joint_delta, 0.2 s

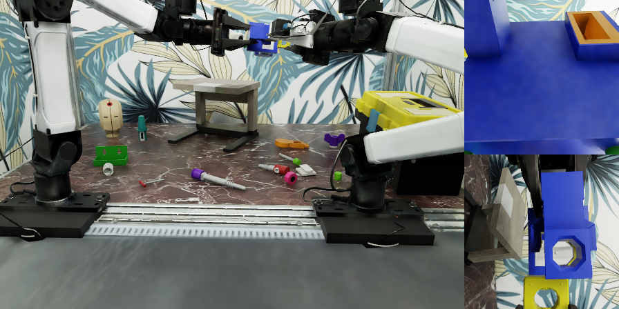R joints 29 24 36 -18 -8 -80, 210 -170 323, 80 59 -11, 21 -10 97, 28. L joints -39 92 69 19 62 -97, 237 -85 337, -22 -97 -4, 18 -8 98, 26. Camera -658 -73 354, 95 4 -32, 4 -100 0

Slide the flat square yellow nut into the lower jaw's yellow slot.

R519496499500537516498 L500500500500500501474
